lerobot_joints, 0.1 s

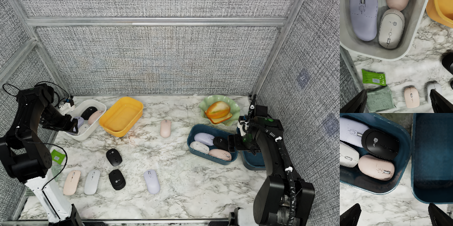R joints -12 82 69 -63 -3 -11, 287 -356 151, 24 0 -97, -1 -100 -1, 92. L joints 18 115 108 -79 5 29, 383 416 153, 9 -6 -99, -19 -98 4, 90. Camera -124 -49 880, 64 -1 -77, -1 -100 0
{"right_j1.pos": -11.7, "right_j2.pos": 81.8, "right_j3.pos": 68.8, "right_j4.pos": -63.5, "right_j5.pos": -3.3, "right_j6.pos": -11.5, "right_grip.pos": 99, "left_j1.pos": 18.0, "left_j2.pos": 115.4, "left_j3.pos": 108.4, "left_j4.pos": -78.7, "left_j5.pos": 4.9, "left_j6.pos": 28.8, "left_grip.pos": 97}

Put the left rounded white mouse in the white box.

{"right_j1.pos": -11.7, "right_j2.pos": 81.8, "right_j3.pos": 68.8, "right_j4.pos": -63.5, "right_j5.pos": -3.3, "right_j6.pos": -11.5, "right_grip.pos": 100, "left_j1.pos": 22.1, "left_j2.pos": 98.2, "left_j3.pos": 85.3, "left_j4.pos": -66.3, "left_j5.pos": 2.5, "left_j6.pos": 13.2, "left_grip.pos": 100}
